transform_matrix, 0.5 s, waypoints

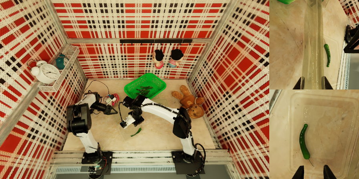R 192 53 119, -18 12 -98, 81 58 -8, 30. L 286 199 119, -8 -85 -53, -63 -37 68, 26. Camera -118 59 880, 64 -1 -77, -1 -100 1
right matrix: -0.557 0.812 -0.175 0.192 0.807 0.579 0.119 0.053 0.198 -0.075 -0.977 0.119; gripper: 0.030
left matrix: 0.769 -0.634 -0.077 0.286 -0.388 -0.367 -0.846 0.199 0.508 0.680 -0.528 0.119; gripper: 0.026

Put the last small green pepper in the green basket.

right matrix: -0.675 0.692 -0.255 0.191 0.737 0.646 -0.197 0.024 0.028 -0.321 -0.947 0.058; gripper: 0.025
left matrix: 0.769 -0.635 -0.077 0.287 -0.387 -0.367 -0.846 0.199 0.509 0.680 -0.528 0.119
